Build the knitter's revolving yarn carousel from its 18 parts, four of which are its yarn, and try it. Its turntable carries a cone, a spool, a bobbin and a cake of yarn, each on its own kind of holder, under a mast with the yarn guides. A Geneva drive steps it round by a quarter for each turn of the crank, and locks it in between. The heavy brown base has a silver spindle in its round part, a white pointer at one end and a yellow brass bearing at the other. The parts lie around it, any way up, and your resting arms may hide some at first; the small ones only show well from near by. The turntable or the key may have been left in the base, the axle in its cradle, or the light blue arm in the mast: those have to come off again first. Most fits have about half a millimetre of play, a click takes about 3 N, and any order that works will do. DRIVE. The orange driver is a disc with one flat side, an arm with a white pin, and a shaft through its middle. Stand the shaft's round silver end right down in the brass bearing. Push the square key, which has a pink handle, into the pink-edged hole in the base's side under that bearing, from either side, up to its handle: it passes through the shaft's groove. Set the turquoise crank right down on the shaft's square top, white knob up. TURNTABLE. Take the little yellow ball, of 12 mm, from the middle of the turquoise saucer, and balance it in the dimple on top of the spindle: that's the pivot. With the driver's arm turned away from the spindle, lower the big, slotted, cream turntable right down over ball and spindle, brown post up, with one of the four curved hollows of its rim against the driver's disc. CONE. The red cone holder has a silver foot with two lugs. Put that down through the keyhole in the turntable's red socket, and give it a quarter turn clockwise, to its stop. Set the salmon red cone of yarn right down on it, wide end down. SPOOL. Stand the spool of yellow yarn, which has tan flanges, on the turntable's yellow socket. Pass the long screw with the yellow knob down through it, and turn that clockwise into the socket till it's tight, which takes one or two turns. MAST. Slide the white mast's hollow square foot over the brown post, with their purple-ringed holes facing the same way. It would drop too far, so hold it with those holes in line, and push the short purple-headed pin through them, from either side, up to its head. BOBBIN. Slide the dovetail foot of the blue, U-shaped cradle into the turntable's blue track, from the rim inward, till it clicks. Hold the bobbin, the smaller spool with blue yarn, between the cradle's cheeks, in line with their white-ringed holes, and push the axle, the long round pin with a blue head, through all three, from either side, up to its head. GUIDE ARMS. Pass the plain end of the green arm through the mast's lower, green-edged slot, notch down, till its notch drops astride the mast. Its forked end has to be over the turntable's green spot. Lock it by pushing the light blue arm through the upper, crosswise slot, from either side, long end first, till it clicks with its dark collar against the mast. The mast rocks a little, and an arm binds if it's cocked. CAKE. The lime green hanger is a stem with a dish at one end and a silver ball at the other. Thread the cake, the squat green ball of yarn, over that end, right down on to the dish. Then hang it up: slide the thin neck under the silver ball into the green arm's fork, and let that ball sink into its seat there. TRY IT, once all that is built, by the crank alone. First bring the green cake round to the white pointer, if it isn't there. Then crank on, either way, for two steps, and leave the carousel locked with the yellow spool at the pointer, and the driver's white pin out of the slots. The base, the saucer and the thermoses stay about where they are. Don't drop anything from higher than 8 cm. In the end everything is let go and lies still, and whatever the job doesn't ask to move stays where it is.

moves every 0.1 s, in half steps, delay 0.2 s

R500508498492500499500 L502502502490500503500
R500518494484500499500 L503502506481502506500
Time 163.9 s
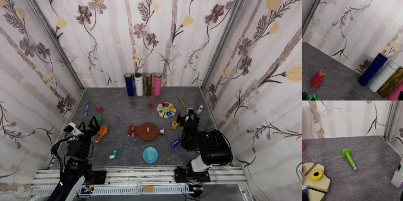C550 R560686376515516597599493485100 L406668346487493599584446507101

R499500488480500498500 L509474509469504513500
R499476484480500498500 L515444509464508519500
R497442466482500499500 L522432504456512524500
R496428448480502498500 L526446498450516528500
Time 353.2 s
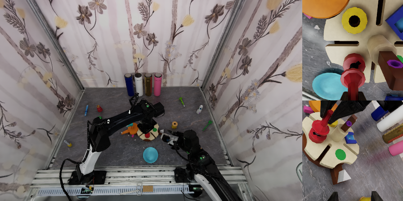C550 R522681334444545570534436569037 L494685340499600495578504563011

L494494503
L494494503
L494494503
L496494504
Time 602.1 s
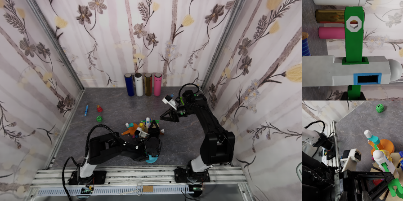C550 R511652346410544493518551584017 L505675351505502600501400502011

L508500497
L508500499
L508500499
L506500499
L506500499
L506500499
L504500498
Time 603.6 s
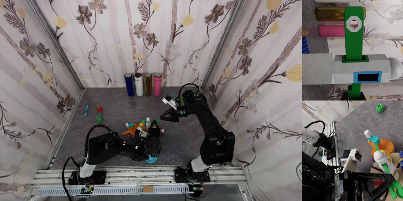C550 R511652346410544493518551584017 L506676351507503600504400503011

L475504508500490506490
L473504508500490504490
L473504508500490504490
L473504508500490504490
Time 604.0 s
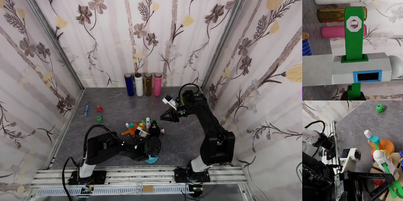C550 R511652346410544493518551584017 L506676351507505600507400504011

L473506508500490504490
L473506508500492504490
L473506508500492502490
L473506508500492502490
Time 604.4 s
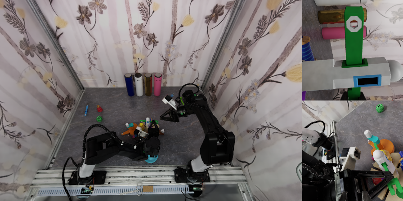C550 R511652346410544493518551584017 L505676351506505600508400504011

L479506508500492498490
L483502507500492496490
L490502505501494492490
L494502503501498490490
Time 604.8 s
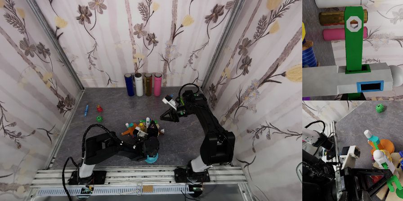C550 R511652346410544493518551584017 L503677351506505600509400505011

L496502502501498490490
L500504500501500490490
L504504500501502490490
L502506500501500492490
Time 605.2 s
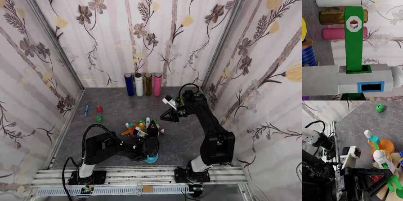C550 R511652346410544493518551584017 L503677351507505600506400505011

L500508500
L500508500
L500508500
L500506500
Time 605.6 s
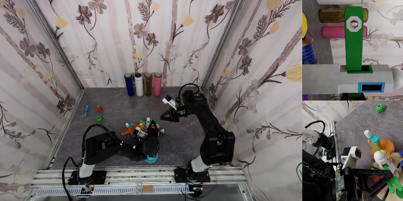C550 R511652346410544493518551584017 L504677351508505600504400505011

L498504502
hold
L498504500
hold
L498504500
L498504502
L498506502
L498508500
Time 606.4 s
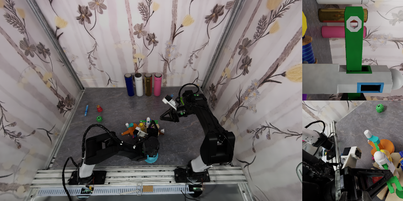C550 R511652346410544493518551584017 L504676351508504600502400504011

L500508500
L500508500
L500508500
hold
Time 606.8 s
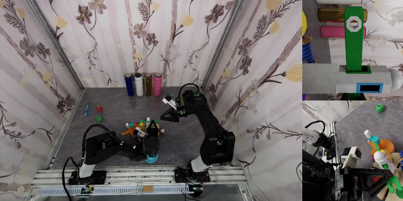C550 R511652346410544493518551584017 L504676351508504600501400504011

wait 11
L498502502500498502515
L494502501500498500515
L496502502500498500513
L496492500
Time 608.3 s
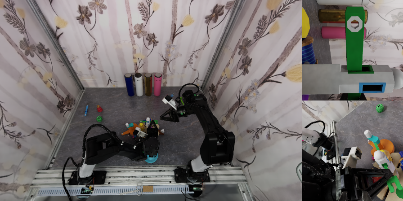C550 R511652346410544493518551584017 L504677351507504600502400504018

L495486488500498496500
L494486475500498498500
L482466450500496502500
L472446429500496504500
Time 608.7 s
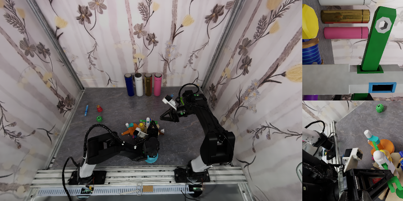C550 R511652346410544493518551584017 L504679351507505600504400505025

L454410424500496506500
L443374435502496502500
L425358458502496502500
L414366473501496508500
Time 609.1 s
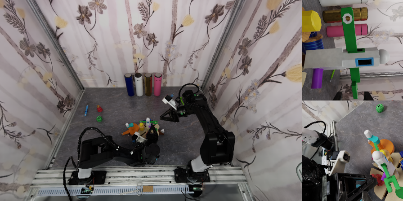C550 R511652346410544493518551584017 L502674340508507599510401506025

L417404509498494526500
L427436538495492538500
L438472565492490549500
L449484580490490551500
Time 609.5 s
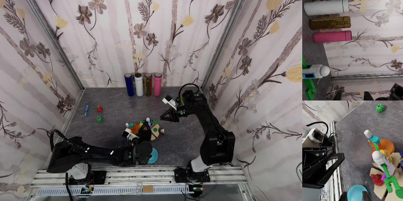C550 R511652346410544493518551584017 L492655337507506600512401506025

L469478554493496534500
L470476552491498531500
L465480555489498533500
L468476547490498525500
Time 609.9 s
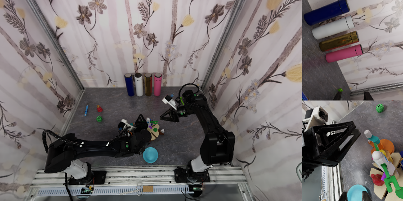C550 R511652346410544493518551584017 L485657348498513599535407513025

L457478553488494527500
L453482552485496531500
L460482545488496525500
L448486548486496527500
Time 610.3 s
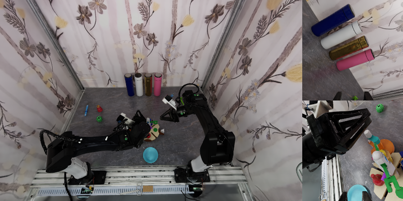C550 R511652346410544493518551584017 L480658357492519598549415520025

L446488546484496529500
L452486540486498525500
L442486541484496525500
L440488541480496526500
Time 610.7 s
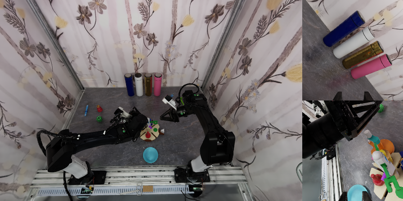C550 R511652346410544493518551584017 L472661365484526595560426530025

L445486536482496523500
L437486535480496522500
L433496531476496526500
L438494525478498522500
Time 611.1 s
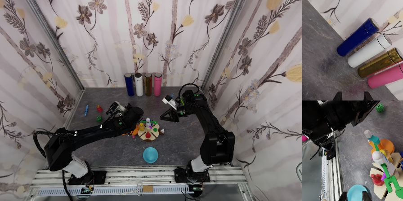C550 R511652346410544493518551584017 L463662372477534591568438540025

L432492522476496522500
L428496520474498522500
L432492516476498518500
L427494514474496518500
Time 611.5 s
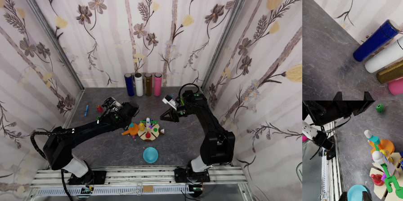C550 R511652346410544493518551584017 L452665376469542585573453550025

L423494510470496518500
L431490506475496516500
L424492502471496514500
L420496493469498513500
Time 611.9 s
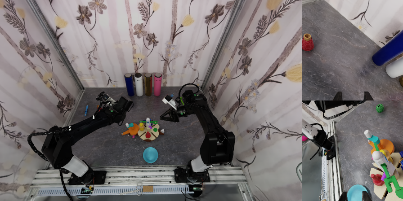C550 R511652346410544493518551584017 L440667379461552576574468560025

L426494494471498512500
L423494488469498511500
L423490486469498509500
L431488486473498508500
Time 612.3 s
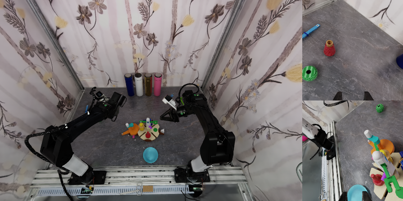C550 R511652346410544493518551584017 L427669379454561565573484567025

L426494492476496504500
L424502500476494502500
L439498505482496500500
L458510525492498499500
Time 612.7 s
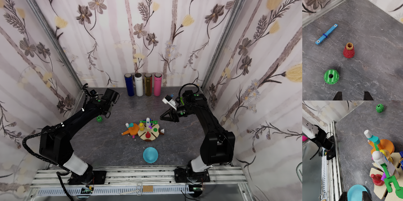C550 R511652346410544493518551584017 L416670378450569552570497571025

L478522542502502498500
L483530561508500499500
L482540567510500499500
L487544565512500499500
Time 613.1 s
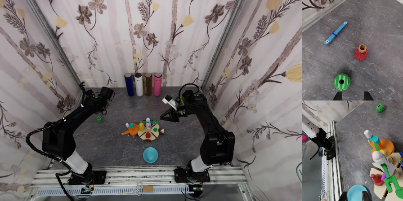C550 R511652346410544493518551584017 L409676381448573544568504573025

L491542561514500499500
L492524548514502499500
L487522535512500499500
L484516529510500501500
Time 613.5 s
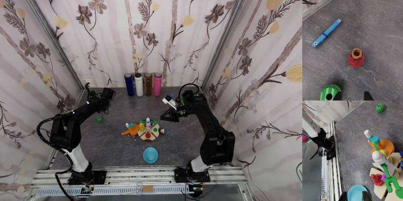C550 R511652346410544493518551584017 L407687389448574543567505574025

L482516525508500501500
L484518521
L487512517
L487506515506500500500
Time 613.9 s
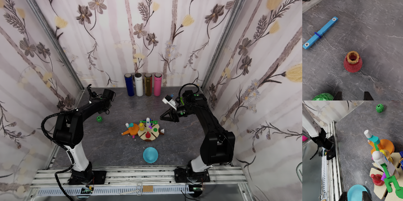C550 R511652346410544493518551584017 L406693392448574543567504574025

L489502515506500500500
L489500515506500502500
L489500515506500502500
L489498515506500502500
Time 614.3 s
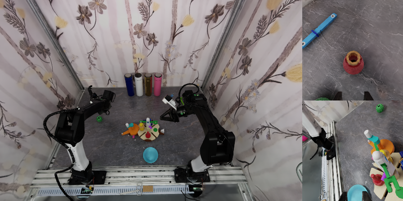C550 R511652346410544493518551584017 L405697393448574542567505574025

L487494513508500501500
L489488511508500501500
L491482509508500501500
L493484507508500501500
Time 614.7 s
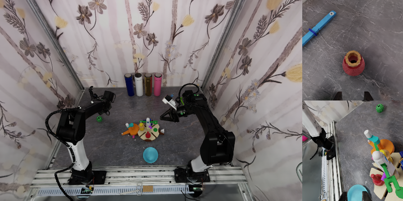C550 R511652346410544493518551584017 L404699393448575541567506574025

L493484507508500501500
L493484507508500503500
L494484505506500502500
L494484505
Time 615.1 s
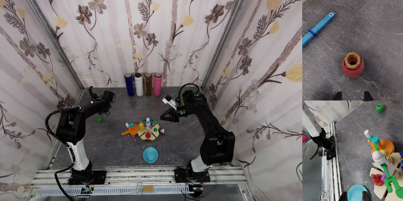C550 R511652346410544493518551584017 L404699394448574542567506574025

L496484504
L496486502
L498486500
L498486500
